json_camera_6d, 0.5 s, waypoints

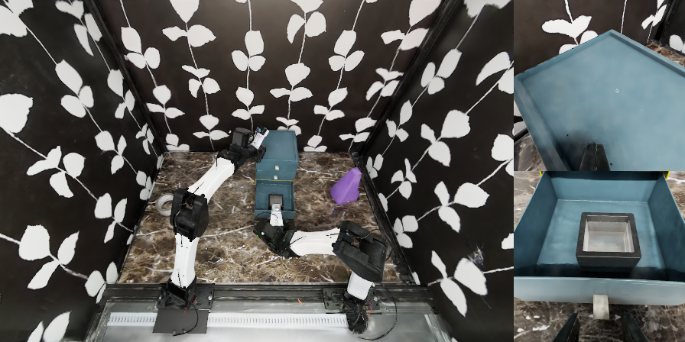R 79 214 920, 2 -30 95, 100 1 -2, 36. L 30 -102 941, 59 -22 78, 74 53 -41, 0. Camera 907, 1 -62 -78
{"right": {"position": [0.079, 0.214, 0.920], "rotation": [0.006, -0.954, -0.299, 1.000, 0.012, -0.018], "gripper": 0.036}, "left": {"position": [0.030, -0.102, 0.941], "rotation": [0.320, -0.816, -0.480, 0.741, 0.532, -0.410], "gripper": 0.000}}

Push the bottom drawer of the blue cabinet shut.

{"right": {"position": [0.082, 0.133, 0.984], "rotation": [0.015, -0.906, -0.423, 0.999, 0.031, -0.032], "gripper": 0.036}, "left": {"position": [0.024, -0.081, 0.957], "rotation": [0.351, -0.849, -0.395, 0.747, 0.509, -0.428], "gripper": 0.000}}
